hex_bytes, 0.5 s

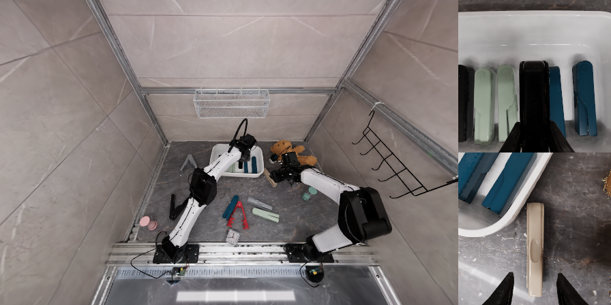R 275 716 424, -19 87 45, 91 0 40, 45. L 75 683 533, 4 88 48, 100 0 -8, 26. Camera 801, 0 76 64, 100 0 0

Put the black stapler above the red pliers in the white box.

813800A407FE7F581981F7877DBA9A7EC80D833FFF
